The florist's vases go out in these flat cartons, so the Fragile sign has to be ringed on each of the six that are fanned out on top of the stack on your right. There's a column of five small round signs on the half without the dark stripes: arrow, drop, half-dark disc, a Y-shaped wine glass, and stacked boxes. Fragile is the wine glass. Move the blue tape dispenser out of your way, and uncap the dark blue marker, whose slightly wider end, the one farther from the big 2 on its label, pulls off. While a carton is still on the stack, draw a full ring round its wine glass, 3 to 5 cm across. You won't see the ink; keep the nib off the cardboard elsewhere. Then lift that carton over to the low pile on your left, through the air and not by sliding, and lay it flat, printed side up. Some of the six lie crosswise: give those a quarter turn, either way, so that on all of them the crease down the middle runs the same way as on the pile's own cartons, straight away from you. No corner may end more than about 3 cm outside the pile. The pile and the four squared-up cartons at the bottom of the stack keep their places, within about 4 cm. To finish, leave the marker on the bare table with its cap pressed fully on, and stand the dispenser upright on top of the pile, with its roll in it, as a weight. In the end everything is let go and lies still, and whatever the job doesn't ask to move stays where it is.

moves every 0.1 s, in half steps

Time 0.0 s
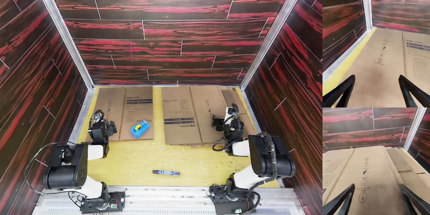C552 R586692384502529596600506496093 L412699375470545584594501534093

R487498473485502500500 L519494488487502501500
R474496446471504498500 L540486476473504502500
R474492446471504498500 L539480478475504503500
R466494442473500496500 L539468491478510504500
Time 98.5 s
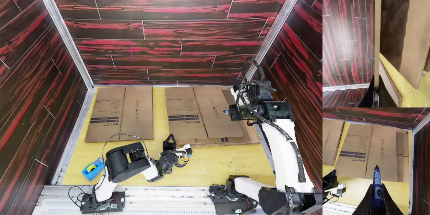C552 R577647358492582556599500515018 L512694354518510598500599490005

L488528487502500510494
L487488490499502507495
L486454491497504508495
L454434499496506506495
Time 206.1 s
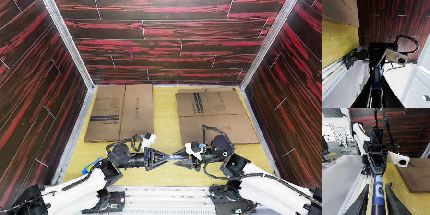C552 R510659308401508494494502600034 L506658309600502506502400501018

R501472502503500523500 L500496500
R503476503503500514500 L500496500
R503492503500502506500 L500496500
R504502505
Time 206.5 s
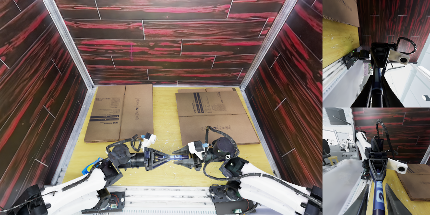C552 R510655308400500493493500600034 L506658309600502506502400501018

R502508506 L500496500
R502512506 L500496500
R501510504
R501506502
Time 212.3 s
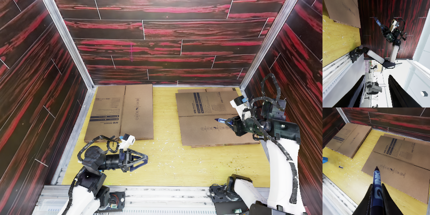C552 R572649349460569560589513545018 L483657308600500506500400499049

R547488531489522489490
R550496528486524486490
R549502521486526486490
R553500524485528484490
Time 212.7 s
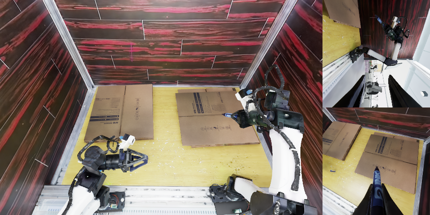C552 R579646354472574561594508533018 L483657308600500506500400499049

R539504517489522489490
R535504512489518489490
R532504509490516491490
R530502512490516491490
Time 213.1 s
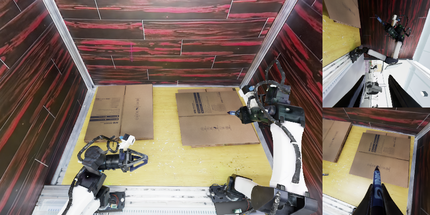C552 R584646357481578559597504525018 L483657308600500506500400499049

R526504511491514493490
R523504508491514495490
R520502507493512494490
R520502507493512494490
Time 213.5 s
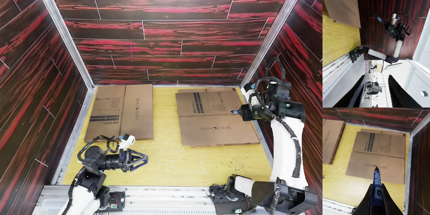C552 R588646359487580558598502519018 L483657308600500506500400499049

R520502507493510494490
R516504507494508496490
R510504503495506498490
R504504500
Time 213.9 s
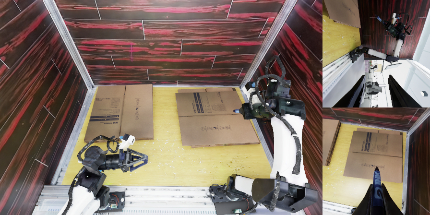C552 R590646360491582557599500515018 L483657308600500506500400499049

hold
hold
hold
hold
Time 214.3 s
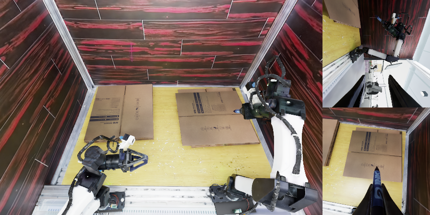C552 R590646360492582557599500514018 L483657308600500506500400499049

hold
hold
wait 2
L517504526503492501500
L531508550508486503500
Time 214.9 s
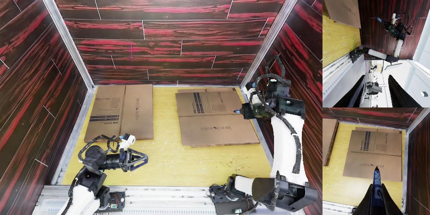C552 R590646360492582556599500514018 L485658309600501506501400500049

L544510573513480506500
L534496568519478503500
L536484569520478503500
L543478571520482503500
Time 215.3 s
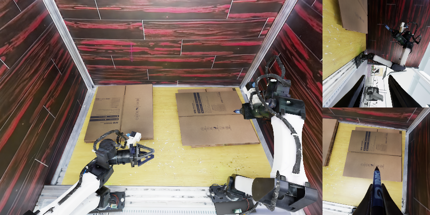C552 R590646360492582556599500514018 L491666318599509513508400504049

L556482575517484504500
L545486564514486503500
L544492562510486504500
L547486563512488504500
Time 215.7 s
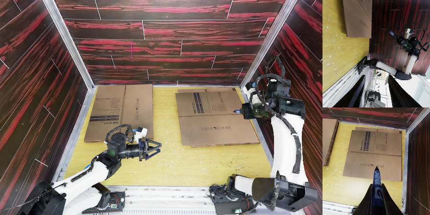C552 R590646360492582556599500514018 L498670326597515517515401506049

L559492571509488505500
L545494559508490503500
L545496559508490503500
L549496562509490505500
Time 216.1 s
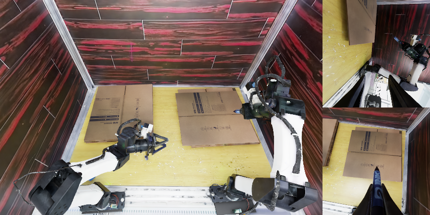C552 R590646360492582556599500514018 L506675335596522520520402509049

L560502571506490509500
L546496555507490506500
L544502556505490507500
L547510559502490510500
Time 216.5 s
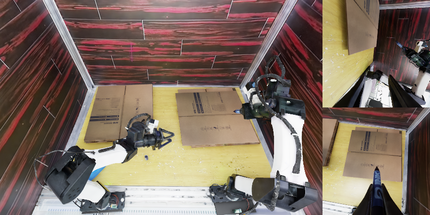C552 R590646360492582556599500514018 L513678343594526524524404510049

L560518569501490513500
L544514551500492511500
L542516550500490511500
L546520555498490512500
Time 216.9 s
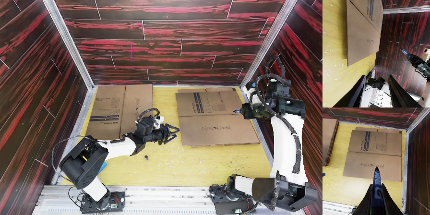C552 R590646360492582556599500514018 L520681351591532527529405512049

L558524565497490514500
L543520549498492512500
L541522548496490512500
L544524551497490514500
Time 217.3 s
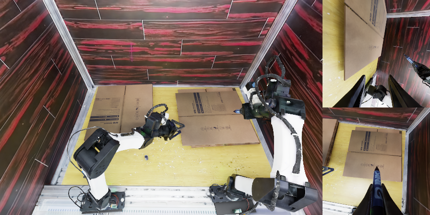C552 R590646360492582556599500514018 L527685359588537530534407515049

L558530565496490517500
L542524546497492514500
L542520546498492512500
L548518550500492511500
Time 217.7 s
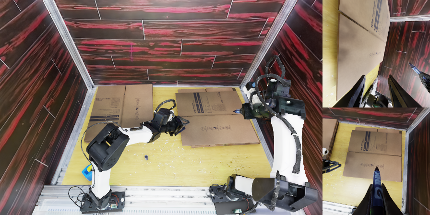C552 R590646360492582556599500514018 L534689368585542532539409517049

L564514563501492508500
L549514547501494508500
R506528510506510500490 L529522525501498504500
R511554522512520497490 L514530509503500501500
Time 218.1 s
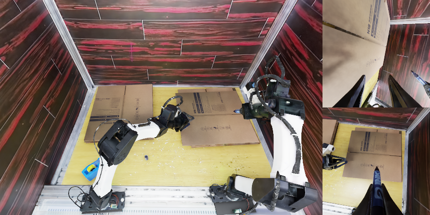C552 R591649360493582557599500512018 L541691374583544534540410517049

R513562523514524497490 L513528506
R512560519514524497490 L512532504
R512556519516524496490 L510536503
R508566514514522497490 L507542501502500499500
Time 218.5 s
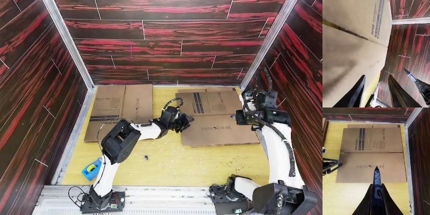C552 R590661360498582558600500503018 L542696375583543534540410516049

R506572509510520498490 L506548498
R505572507508518499490 L503546497499500503500
R503570503506518498490 L502538495499500503500
R504550505507514497490 L503526497
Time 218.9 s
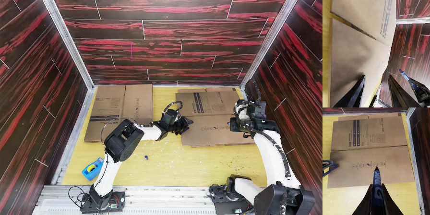C552 R590675359502583556600501496018 L541702374583545534541411518049

R503542503506512498490 L503522497499500503500
R503536503506510498490 L503520497
R501540497504508499490 L501522497497500503500
R500538496504508499490 L500524496
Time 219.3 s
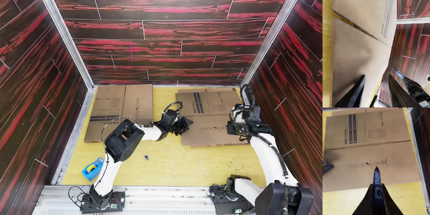C552 R589682359503583556600501493018 L541702374583545534541411518049

R501530497504508499490 L500524496
R502522499503506497490 L500526496
R502518499503506497490 L500526496496500506500
R504520499503506497490 L500528494496500506500
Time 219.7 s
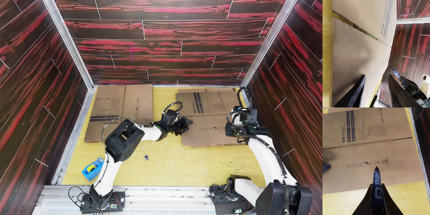C552 R588685358504583555600501491018 L541702374583544534541410518049

R502524495 L500528494496500506500
R502524495 L500530494494500507500
R503518497 L500530494494500507500
R504510499 L500530494494500507500
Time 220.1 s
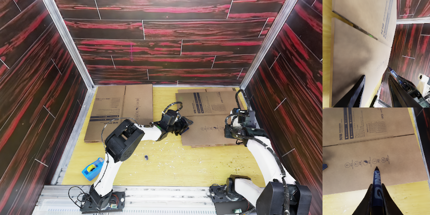C552 R588688358505584555600501490018 L541702374583544534541410518049

R504506500 L500530494494500507500
R504506499 L500530494494500507500
R503506497 L500530494494500507500
R503506497 L498528494494500507500
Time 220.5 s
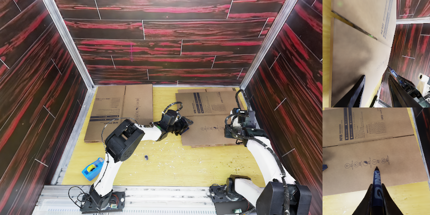C552 R588688358505583556599501490018 L542703375583544534541410517049

R503506497 L498528494494500507500
R503504497 L497528493494500507500
L495526493494500507500
L494526491494498507500
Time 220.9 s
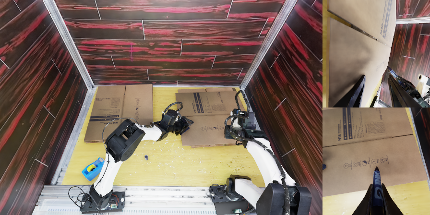C552 R589689357506582556599500489018 L542703375583544534540410517049

L494526491494498507500
L494526491494498507500
L493526492494500507500
L493526492494500507500
L494526491494500507500
L493526492494500507500
R496510501494500502490 L493528492492500507500
R494518502490498502490 L492528490492500507500
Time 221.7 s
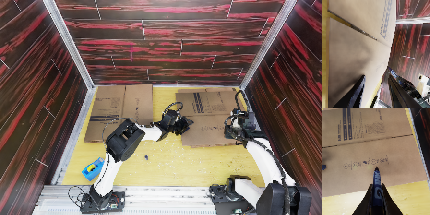C552 R589689358506583556599500489018 L542703375583544534541410517049

R490524502488496503490 L492528490492500507500
R485524500488494503490 L492530490492500507500
R479514502492492501490 L492528490492500507500
R474510504494490500490 L492528490492500507500
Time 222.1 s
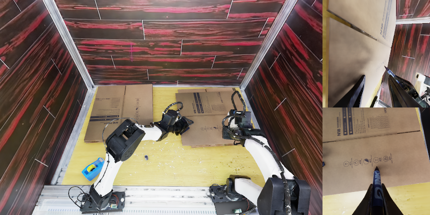C552 R586692358504585552600500493018 L542703375583544534541410517049

R475506512494490500490 L493526492494500507500
R476502520494490500490 L493526492494500507500
R481502529492492501490 L493526492494500507500
R483500533490492502490 L493526492494500507500
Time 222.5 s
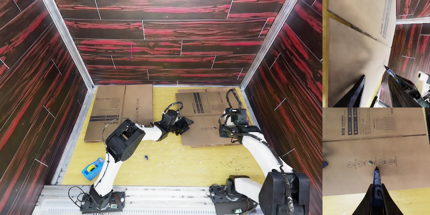C552 R583692361503586551600499497018 L542703375583544534541410517049

R493502535491496504490 L493526492494500507500
R499502535491498504490 L493526492494500507500
R507502529493502503490 L493526492494500507500
R515502526493504503490 L493526492494500507500
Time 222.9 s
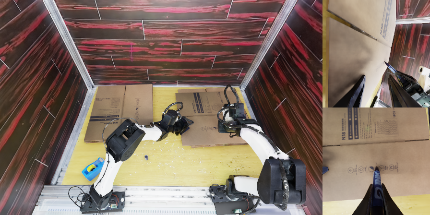C552 R583692366502587549600499498018 L542703375583544534541410517049

R523502519494508502490 L493526492493500505500
R532502515494510502490 L493526492494500507500
R536504505494512502490 L493526492494500507500
R540504499496514501490 L493526492494500507500
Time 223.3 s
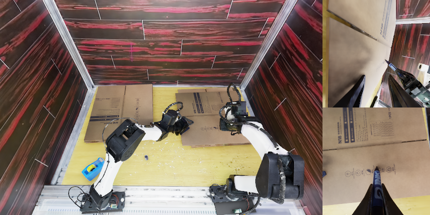C552 R586692368503587548600500493018 L542703375583544534541410517049

R538504487496512500490 L493526492494500507500
R533504480496512500490 L493526492494500507500
R524506469497510499490 L493526492494500507500
R519506460498508501490 L493526492493500505500
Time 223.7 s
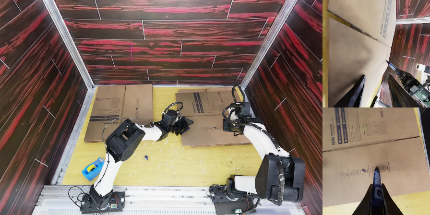C552 R590692366506587549599500488018 L542703375583544534541410517049

R511508452500506500490 L493526492493500505500
R505508453 L493526492494500507500
R494508457500498500490 L493528492492500507500
R487508462500496500490 L493528492492500507500
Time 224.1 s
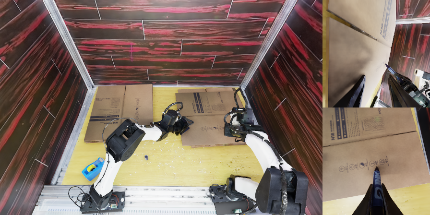C552 R590692360506586551599500487018 L542703375583544534540410517049

R479508470498492501490 L493526492494500507500
R471508477498490501490 L493526492494500507500
R468506489496486500490 L493526492494500507500
R469506497494486500490 L493526492494500507500
